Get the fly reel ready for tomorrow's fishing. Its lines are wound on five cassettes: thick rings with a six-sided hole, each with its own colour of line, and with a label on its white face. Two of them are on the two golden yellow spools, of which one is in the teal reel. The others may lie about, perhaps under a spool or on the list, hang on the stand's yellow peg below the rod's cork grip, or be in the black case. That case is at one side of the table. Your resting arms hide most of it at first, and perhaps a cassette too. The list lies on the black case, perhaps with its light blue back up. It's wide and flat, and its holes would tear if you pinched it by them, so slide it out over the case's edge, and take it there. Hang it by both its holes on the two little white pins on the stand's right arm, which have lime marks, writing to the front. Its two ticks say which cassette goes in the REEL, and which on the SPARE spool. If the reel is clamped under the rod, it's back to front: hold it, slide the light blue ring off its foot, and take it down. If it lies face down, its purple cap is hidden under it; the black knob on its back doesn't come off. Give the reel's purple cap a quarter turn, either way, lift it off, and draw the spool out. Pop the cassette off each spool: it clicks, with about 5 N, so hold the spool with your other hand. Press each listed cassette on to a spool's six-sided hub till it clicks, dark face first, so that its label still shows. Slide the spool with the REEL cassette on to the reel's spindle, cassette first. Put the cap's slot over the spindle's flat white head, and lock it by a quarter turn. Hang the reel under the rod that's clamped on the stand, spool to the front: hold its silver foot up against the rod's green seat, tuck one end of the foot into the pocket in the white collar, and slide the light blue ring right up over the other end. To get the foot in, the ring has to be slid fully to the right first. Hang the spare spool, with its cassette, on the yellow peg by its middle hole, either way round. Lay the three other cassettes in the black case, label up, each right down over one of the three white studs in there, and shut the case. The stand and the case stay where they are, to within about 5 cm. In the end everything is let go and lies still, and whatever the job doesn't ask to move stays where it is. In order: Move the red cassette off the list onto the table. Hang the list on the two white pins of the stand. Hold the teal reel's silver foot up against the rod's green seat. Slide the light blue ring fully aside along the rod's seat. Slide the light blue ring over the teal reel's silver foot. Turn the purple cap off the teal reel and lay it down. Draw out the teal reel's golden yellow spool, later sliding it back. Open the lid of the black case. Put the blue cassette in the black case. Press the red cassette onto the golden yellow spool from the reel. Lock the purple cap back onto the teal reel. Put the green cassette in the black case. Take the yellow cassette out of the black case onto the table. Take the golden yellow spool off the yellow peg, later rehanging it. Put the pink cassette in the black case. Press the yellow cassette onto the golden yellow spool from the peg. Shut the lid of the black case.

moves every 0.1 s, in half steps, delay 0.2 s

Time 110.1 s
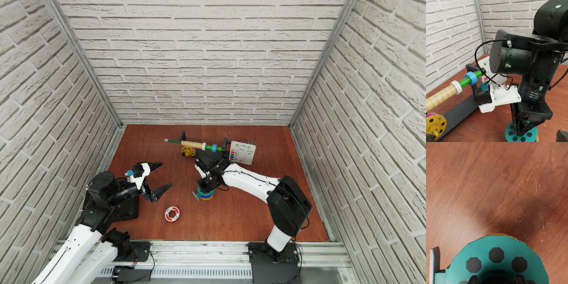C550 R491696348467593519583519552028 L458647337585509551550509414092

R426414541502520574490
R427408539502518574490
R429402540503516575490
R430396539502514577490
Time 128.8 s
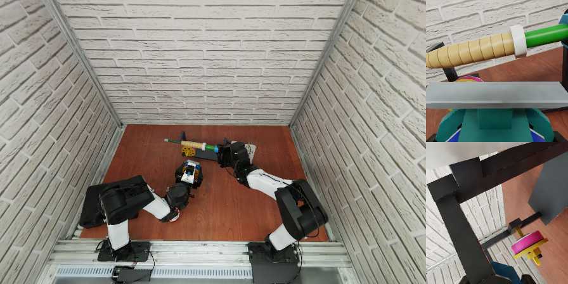C550 R506676388450538578489586451039 L476685369519505598596521480079

R518502492
R516502493
R507502495
R500500496
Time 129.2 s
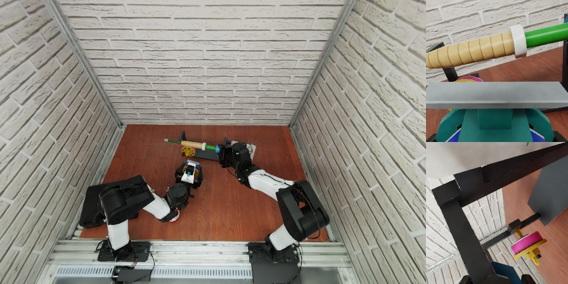C550 R509676387450538578489586451039 L476685369519505598596521480079

hold
hold
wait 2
R500500500498502499518 L517510507501498498490
R502502501498502499518 L536522513
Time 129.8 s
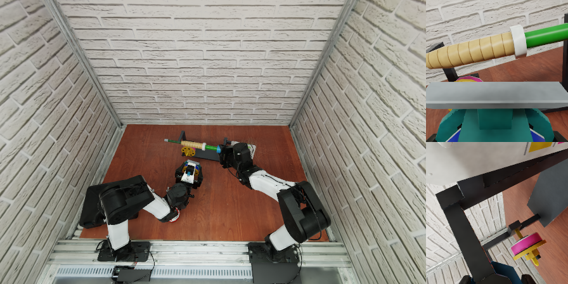C550 R509676387450538578488586451039 L476685369519505598596521480079

R500502500498500499511 L558538519
L568546518
L568548518503500499490
R497500501 L546530512
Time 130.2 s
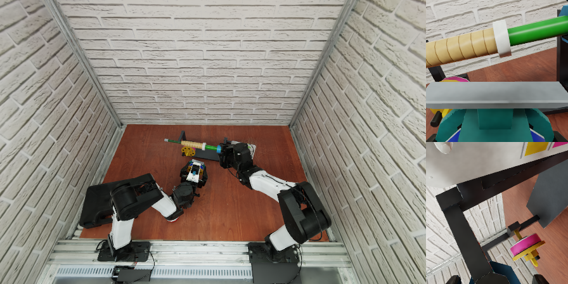C550 R510677387451539578488586450055 L485690372519505598596521480079

R504496493 L538522526503500499490
R508494486 L534514538
R509494484 L529510537
R510490478 L519512540
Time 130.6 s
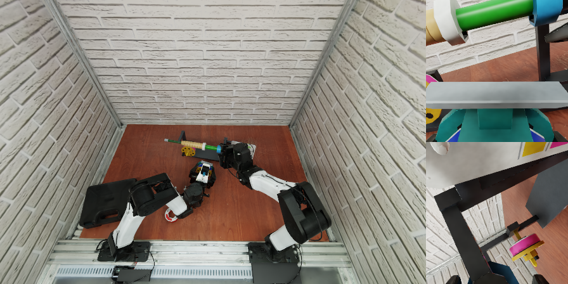C550 R510677386451539578488586450055 L494695376520503598596520480079

R511488476 L501514542497498505490
R513490473 L498512545497498505490
R510492478 L498512536
R506494481 L501518519496502507490
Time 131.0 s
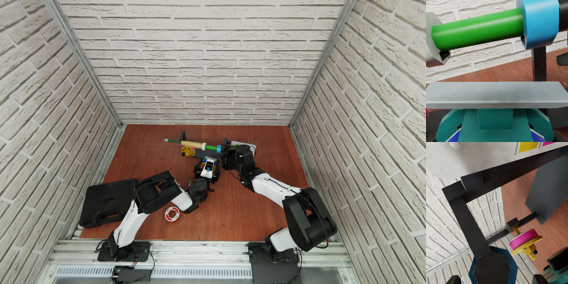C550 R512674382451538578488586451055 L496693382519501598597518481079

R504498481499498497500 L501522507496502507490
R503496479 L501522503496502507490
R502494480501498498500 L501520503496502507490
R504494481504498497500 L501516503497502505490
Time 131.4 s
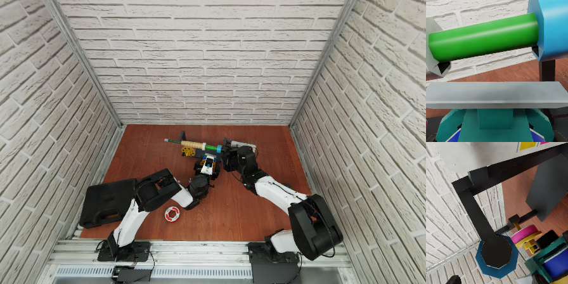C550 R513673380451538579488586451055 L496693384519501598597518481079

R501496482 L501514503
R500498484 L498512503
R497498489 L498510503
R495500493 L496504503
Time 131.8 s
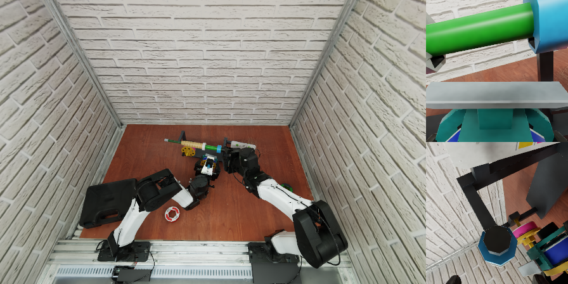C550 R514671377451537579487587452055 L497695384520502598596519480079

R494504494
R496504495
R497502496
R498500499
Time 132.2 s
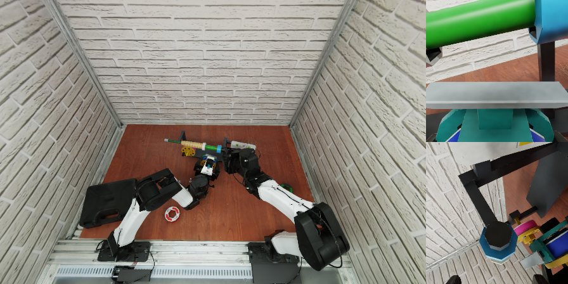C550 R514671377451537579488587452055 L496696385520503598596520480079

hold
hold
hold
hold
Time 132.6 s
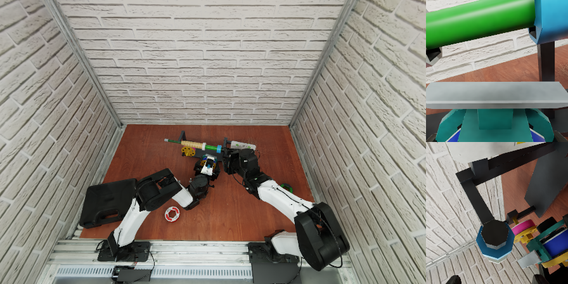C550 R514672376451537579489587452055 L496696385520503598596520480079

L502500505
L503502511499502502490
L506502522
L506502531
L506504533
L505506528
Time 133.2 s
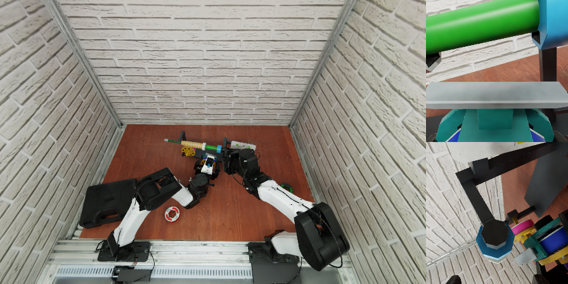C550 R514672376451537579489587452055 L497695387520502598596520480079

L505508519
L507506516
L507504516
L506500515
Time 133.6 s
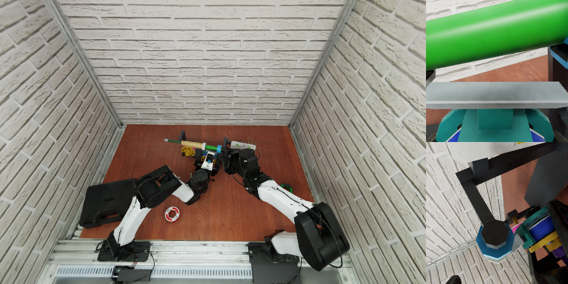C550 R514672376451537579489587452055 L497695391520503598596520480079

L503496511500500500490
L502494505
L503490504
L503490504
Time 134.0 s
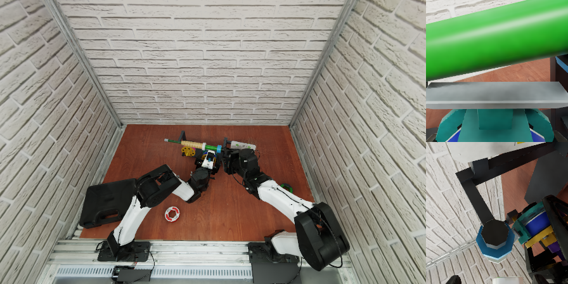C550 R514672376451537579489587452055 L497695393520503598596520480079

L503488502
L503486502
L503484502
L503484504
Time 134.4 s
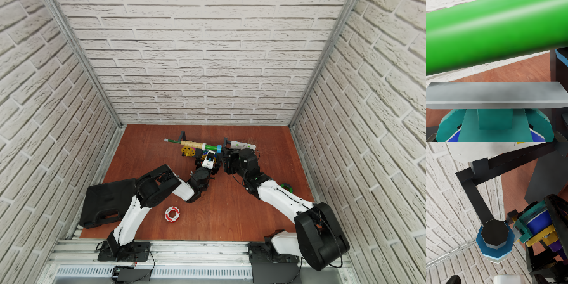C550 R514672376451537579489587452055 L497695393520504598596521480079

L503484502
L503484502
L502486501
L502486501
L502488501
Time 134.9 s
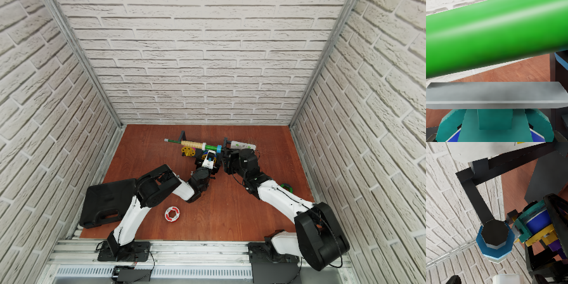C550 R514672376451537579489587452055 L497695393520504598596521480079

L502488501
L500488500
L500488500
L500490500
L500490500
L500494500
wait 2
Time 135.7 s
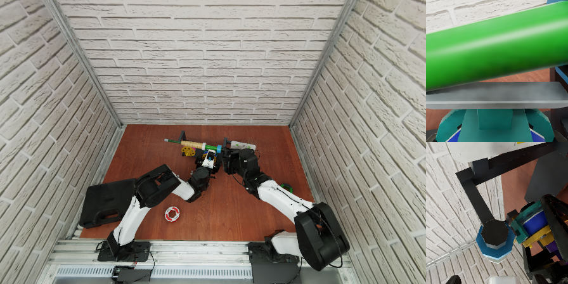C550 R514672376451537579489587452055 L498693393520503598596520480079

hold
L498500499499498493490
L497500498496498486490
L497496496493498475490
L496496495492498466490
L496494495493500464490
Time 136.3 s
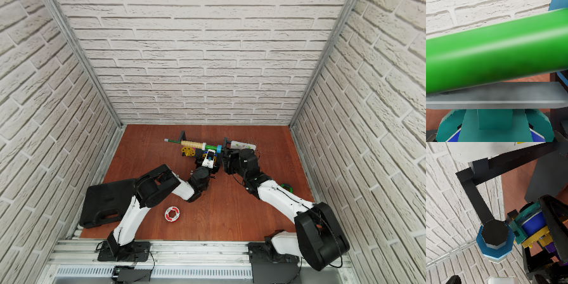C550 R514672376451537579489587452055 L498693393520503598596517480079

L496494495494500467490
L492496498497500477490
L488496500498498487490
L487498502499498493490
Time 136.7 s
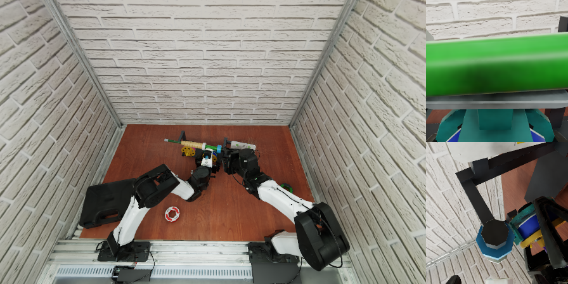C550 R514672376451537579489587452055 L498693393521504598598503479079

L486498501499498493490
L486498501500498496490
L486500501500496496490
L486498501500496496490
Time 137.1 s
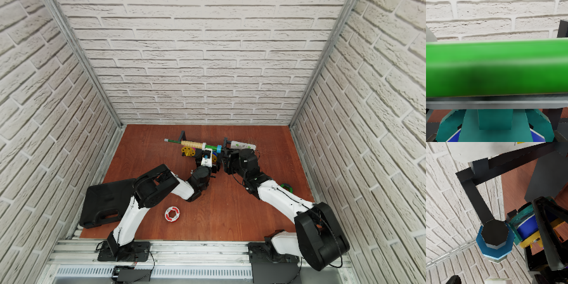C550 R514672376451537579489587452055 L498693393522504598598502478079

L486498501500496496490
L486498501
L491498500
hold
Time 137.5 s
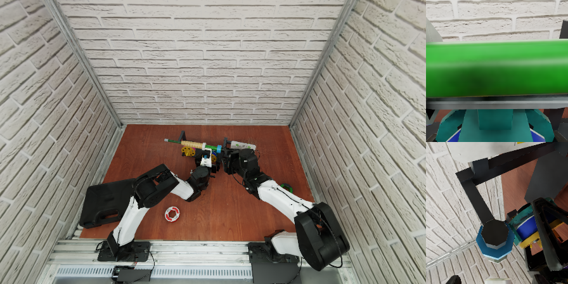C550 R514672376451537579489587452055 L497693393521504598598501479079

hold
hold
R496502507
R493502517501500503500
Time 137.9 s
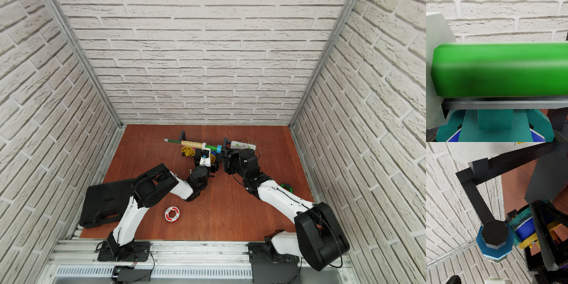C550 R514672376451537579489587452055 L496692394521504598598500479079

R486506529
R483514539
R487516532
R487516527497500501500
R488512525
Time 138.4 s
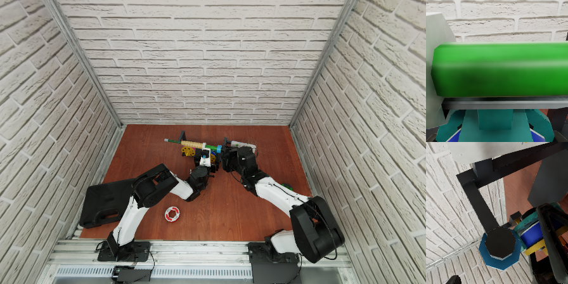C550 R512673381451537579489587452055 L496692394521504598598500479079

R489510524
R491514520
R491516516
R491516516
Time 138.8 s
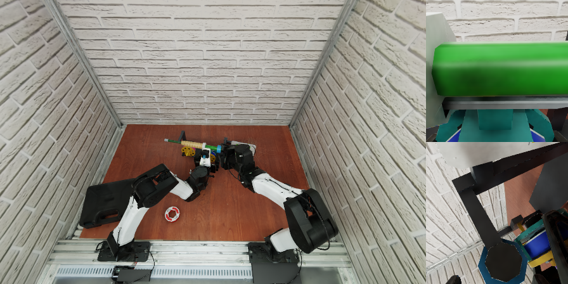C550 R510673384451537579488587452055 L496692393521504598598500479079

R490516517
R490516517
R488516516
R491514511
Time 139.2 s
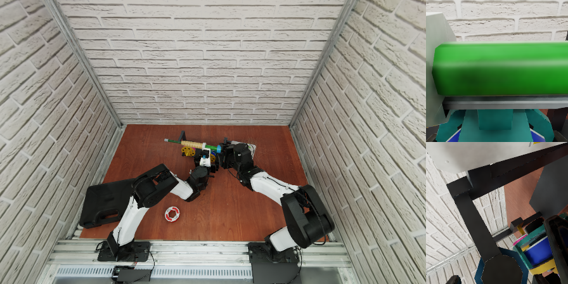C550 R509674386451537579488587452055 L496692393520504598598500480079

R496512507
R499510506
R499510506
R500512504
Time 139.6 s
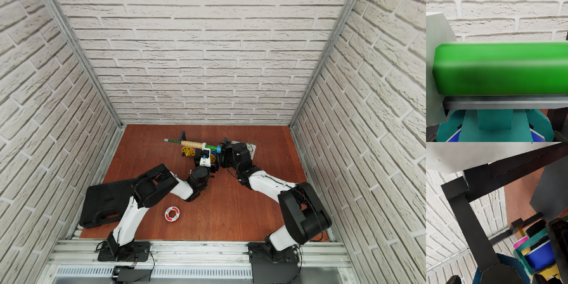C550 R508675386451537579488587452055 L496692393520504598598500480079

R500512504
R500510504
R501508503
hold
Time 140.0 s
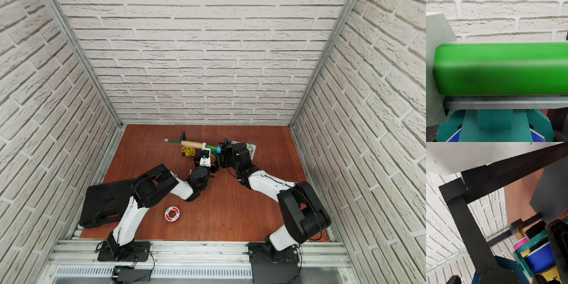C550 R508676387451537579488587451055 L496692393520504598598500480079

hold
R502500501498500499495
R502500501498500499495
R502502501498500499494
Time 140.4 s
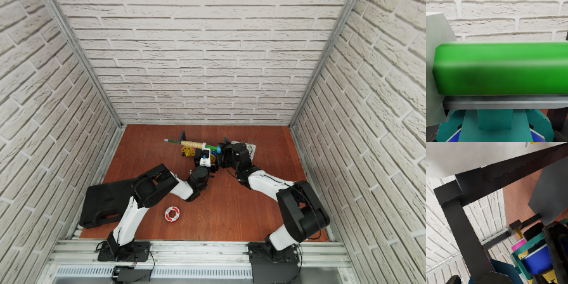C550 R508676387451537579488587451054 L496692393520504598598500480079

R501506498497500498494
R502508497497500498494
R502508497497500498494
R501506498498500499494
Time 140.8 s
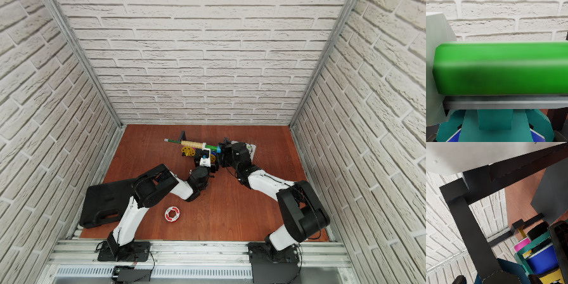C550 R508676387451537579488587452045 L496692393520504598598500480079

R501504498498500499494
R501502498500500500494
R500500500500500500494
R500500500500500500495
